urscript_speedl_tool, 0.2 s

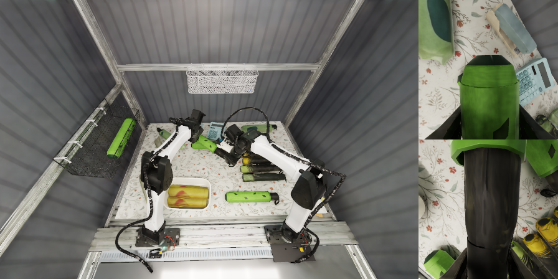R 107 651 391, -21 96 18, 64 0 77, 41. L -99 643 562, -6 84 54, 60 -40 69, 53. Camera 795, -1 77 63, 100 1 0

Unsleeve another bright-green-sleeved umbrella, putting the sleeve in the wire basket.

speedl(in_tool([-0.122, 0.000, -0.032, 0.00, 0.00, 0.00]), a=5) # right
rq_move(255) # right
speedl(in_tool([0.054, 0.001, 0.029, 0.00, -0.01, 0.00]), a=5) # left
rq_move(221) # left
